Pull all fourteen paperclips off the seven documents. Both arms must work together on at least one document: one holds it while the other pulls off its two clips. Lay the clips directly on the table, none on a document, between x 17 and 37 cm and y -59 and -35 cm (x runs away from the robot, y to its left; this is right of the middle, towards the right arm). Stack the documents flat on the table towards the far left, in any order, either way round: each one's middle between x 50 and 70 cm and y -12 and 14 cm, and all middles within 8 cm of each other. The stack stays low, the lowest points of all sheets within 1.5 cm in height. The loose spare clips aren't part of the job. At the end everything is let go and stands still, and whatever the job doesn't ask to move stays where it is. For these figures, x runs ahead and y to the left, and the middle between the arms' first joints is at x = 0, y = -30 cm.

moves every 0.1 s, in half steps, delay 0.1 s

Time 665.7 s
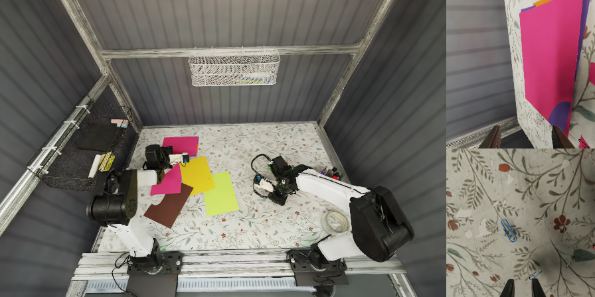C552 R549695331488599508548499588017 L427683391506545589497589455046

R468492503497444505500 L504490491
R461502500497450505500 L502492493
R456508500498458507500 L501494496
R458510499498468509500
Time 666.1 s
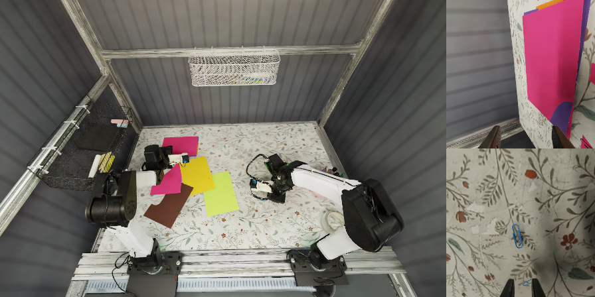C552 R546696331489599502525500597017 L427682391508543590497590457046

R462506504501478510500 L499504498
R461502511503484512500
R460502513505488511500
R458502514505490511500
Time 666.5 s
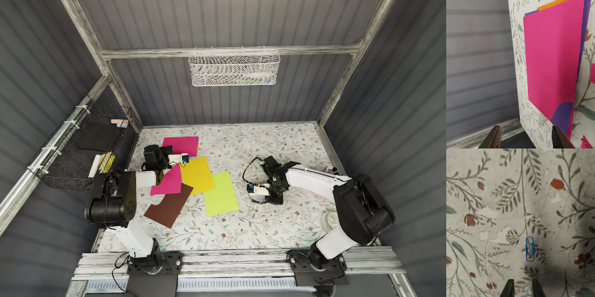C552 R544699330491600499515503599017 L427682391508543590497590457046

R460504513503492512500
R461504515503492512500
R464500514503494512500
R468494511506494513500
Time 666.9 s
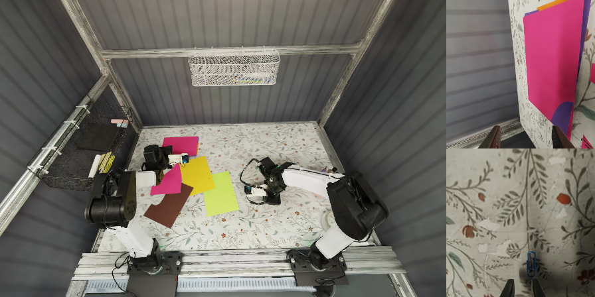C552 R542702330491600498512503599017 L427682391508543590497590457046

R470490510506496513500
R472490510505496511500
R473490507503498512500
R475490507503498512500
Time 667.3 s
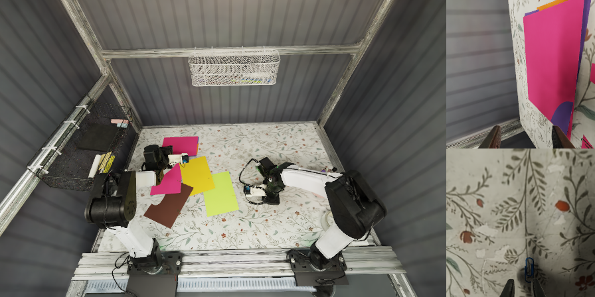C552 R541702331490600498510503599017 L427682391508543590497590457046

R479490508503498510500
R483490507502500508500
R489492505
R496496501
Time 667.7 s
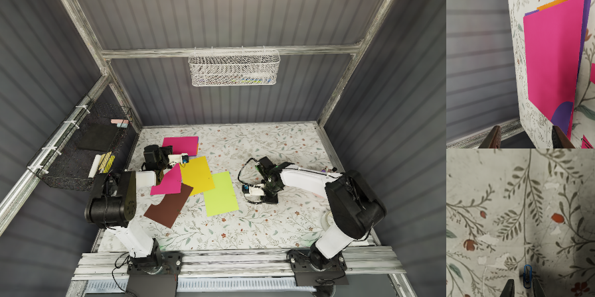C552 R539701332487599499510502600017 L427682391508543590497590457046

hold
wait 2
R511506503502496499500
R519512507502492499500
R518514505502494499500
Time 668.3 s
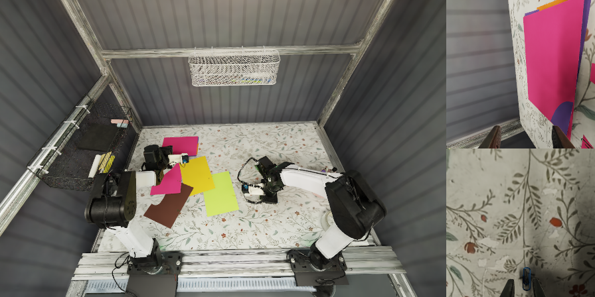C552 R538701332485599500508502600017 L427682391508543590497590457046

R516518500
R515520494
R512520492
R512520492
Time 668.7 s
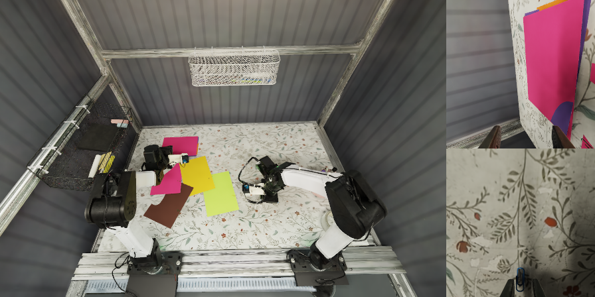C552 R539702333485599501506500600017 L427682391508543590497590457046

R512522492
R514524490
R514526490
R514528490495500497500
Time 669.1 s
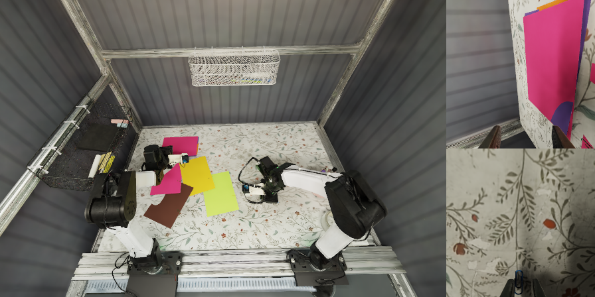C552 R538702333484599502506499600017 L427682391508543590497590457046

R514530490495500495500
R514532490495500495500
R514530490495500495500
R514526490495500495495
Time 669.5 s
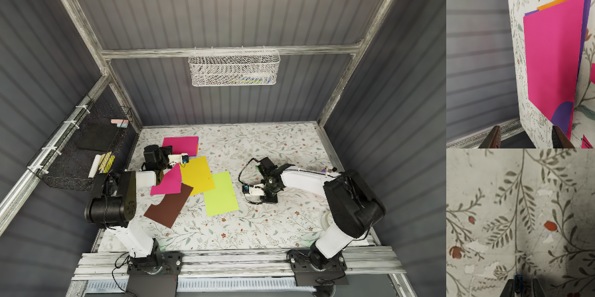C552 R538704334484599503506498600017 L427682391508543590497590457046

R514522490495500495495
R515522488493500496494
R515522488493500496495
R515522488493500496500
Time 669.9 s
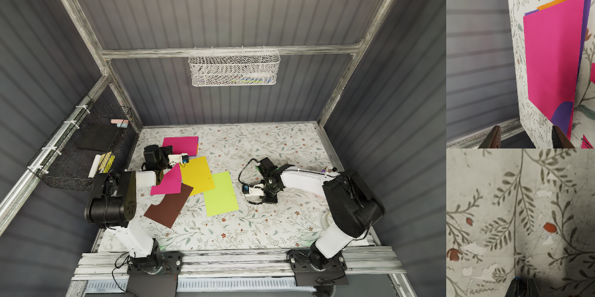C552 R538704334483599503506498600008 L427682391508543590497590457046

R515520488495500495500
R516518489494500493500
R516518489496500493500
R516518489496500493500
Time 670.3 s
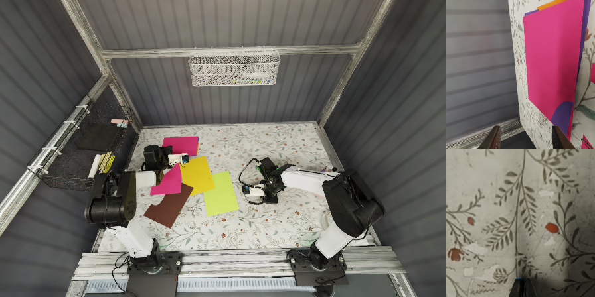C552 R538704333482598502505499600005 L427682391508543590497590457046

R516518489496500493495
R516516489496500493495
R516504489495502491500
R516492491495502491500
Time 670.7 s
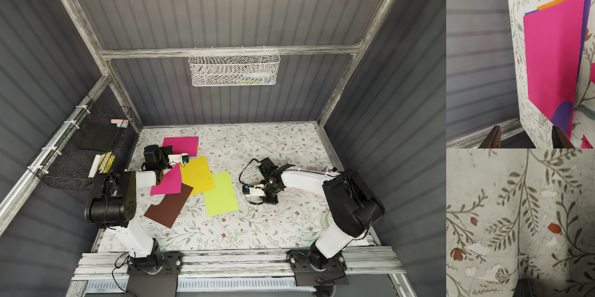C552 R538704333482598501505500600000 L427682391508543590497590457046

R515474494498502492500
R515458494496502493506
R514458496498502492500
R507462504
R504468507
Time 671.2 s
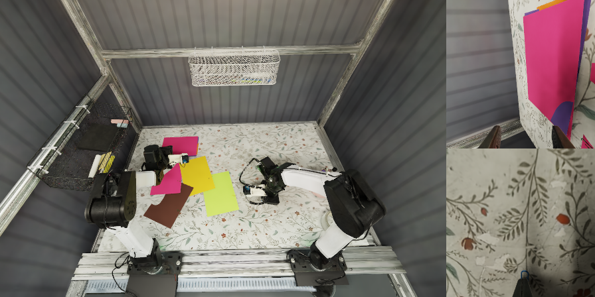C552 R540703331485599497505503600000 L427682391508543590497590457046

R504474507
R501474510506500500500
R499474511508500500500
R499478511506500500500
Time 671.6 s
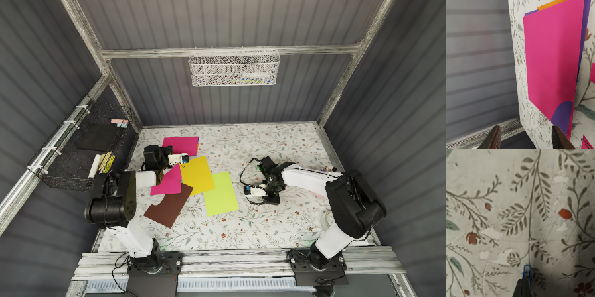C552 R540701331486599497505504600000 L427682391508543590497590457046

R500486506
R501496502
hold
hold
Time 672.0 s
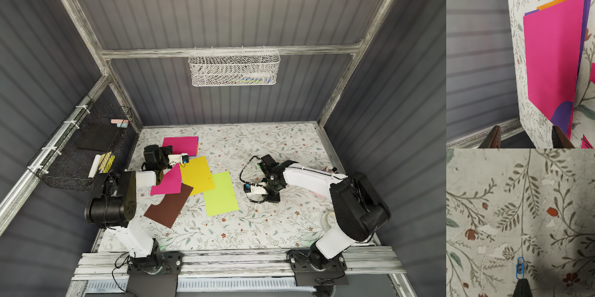C552 R540699332486599500505501600000 L427682390508543590497590457046

hold
hold
R502506499501508502517
R504510499501518502517
R505516496500516500511
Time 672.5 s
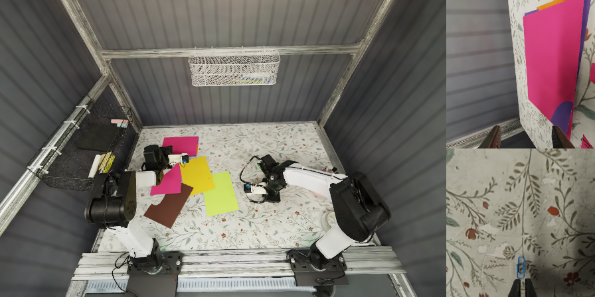C552 R540699332486599500506501600011 L427682390508543590497590457046

R509520495500512500500
R507522496500508500500
R506522498
R503522497
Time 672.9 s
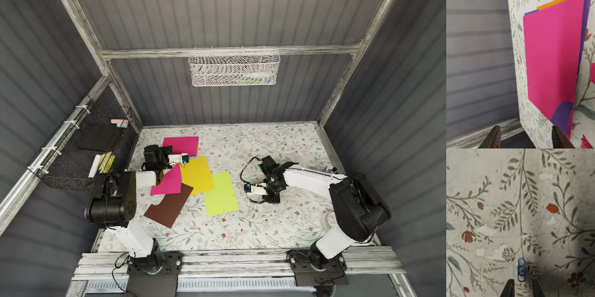C552 R541700332486599500511501599017 L427682390508543590497590457046

R503522497
R505522496
R505524496
R505524495
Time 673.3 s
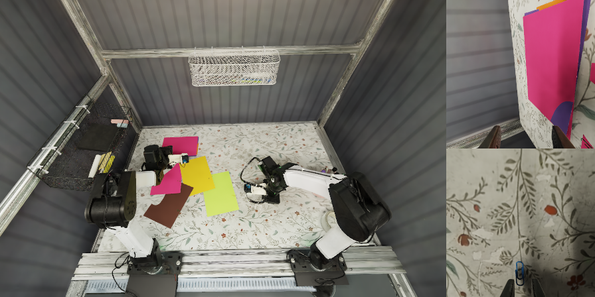C552 R540701332485599502511500599017 L427682390508543590497590457046

R504526493
R506528492
R506530492
R506532492
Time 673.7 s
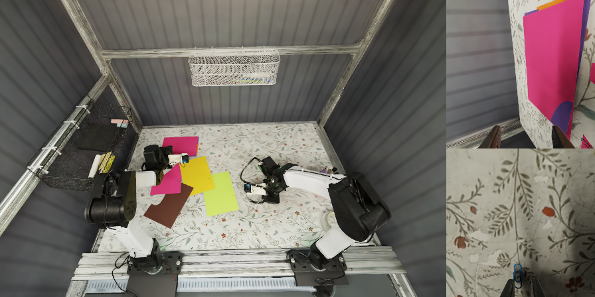C552 R540702333485599502512499599017 L427682390508543590497590457046

R506534492
R506534492
R506534492
R506532492
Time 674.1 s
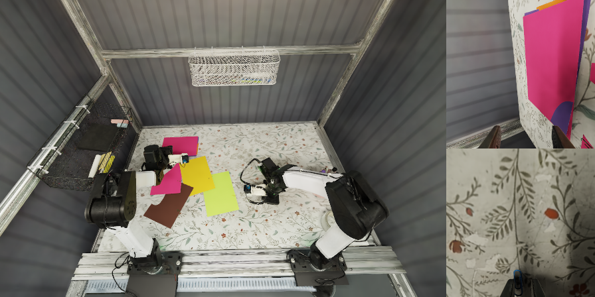C552 R540704333485599502512500599017 L427682390508543590497590457046

R506528492
R506526492
R508526490
R508526490
R508526490
R508526490
R508526490
R508526490
R508526490
R508526490
R508526490
R508526490
R508526490
R508526490
R508526490495502497495
R508526490495502497495
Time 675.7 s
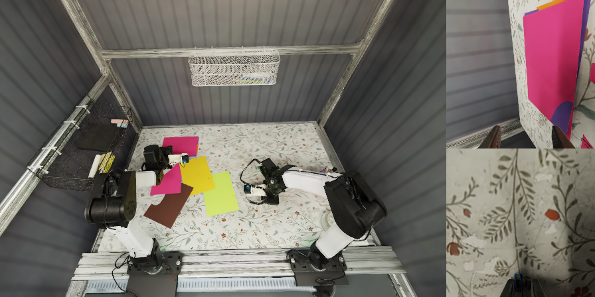C552 R540704333485599502512500599016 L427682390508543590497590457046

R508526490497502497494
R507526494498502499495
R507526494
R507526496
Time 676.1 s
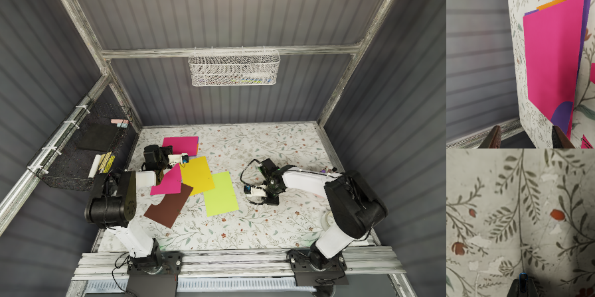C552 R540704332484599501512501599007 L427682390508543590497590457046

R507526496
R507526496
R507526496
R507526496
R507526496
R507526496
R507526496
R507526496
R507526496
R507526496
R507526496
R507526496
R507526496
R507526496
R507526496
R507526496
R507512496
R507500496
R509488495499504496500
R514474496499508496500
R520458499499518496500
R527442499499526498500
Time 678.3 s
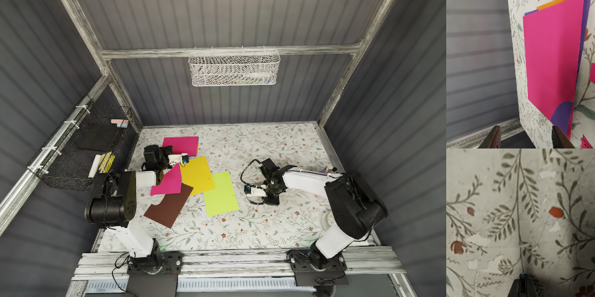C552 R541704332485599501514501599007 L427682390508543590497590457046

R530444502502536499500
R532454504502542501500
R535472501500548500500
R541484497498552501500
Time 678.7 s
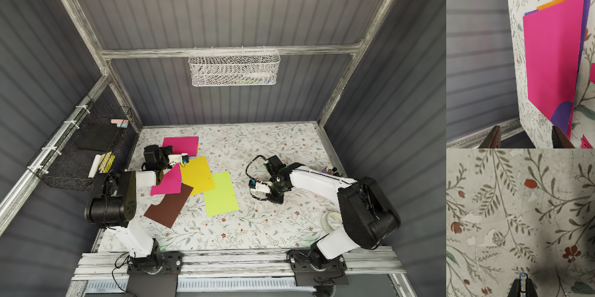C552 R546698333486599505531500595007 L427682390508543590497590457046

R543490492498554499500
R543490492498554501500
R540488495500554500500
R539490498501554502500
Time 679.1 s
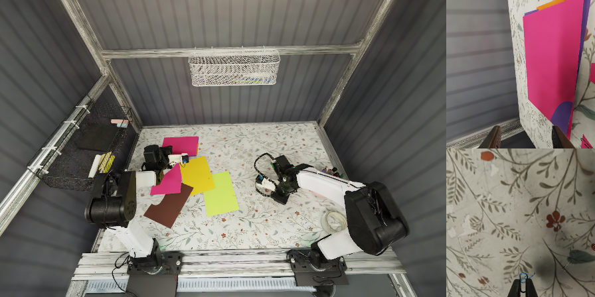C552 R553698333488599507554501584007 L427682390508543590497590457046

R537490500501556502500
R539492500502556501500
R538490502502556501500
R538490502504554501500
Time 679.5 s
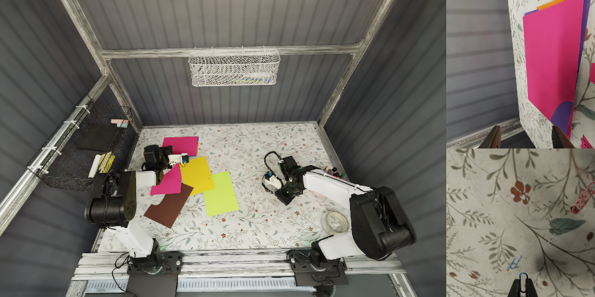C552 R559699332490599508575502566007 L427682390508543590497590457046

R537490506504554501500
R538490504504554501500
R536496505504550501500
R533502506504542501500
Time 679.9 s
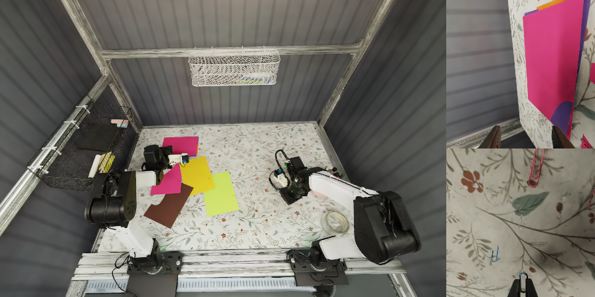C552 R565699332493599510590502544007 L427682390508543590497590457046

R520500505504530501500
R512504507504520501500
R508506508506514500500
R510510506504510499500
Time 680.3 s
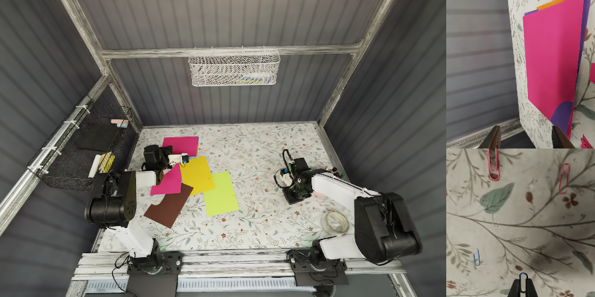C552 R569700332494599511595502530007 L427682390508543590497590457046

R507508504504508499500
R504508507
R504512505
R503516503
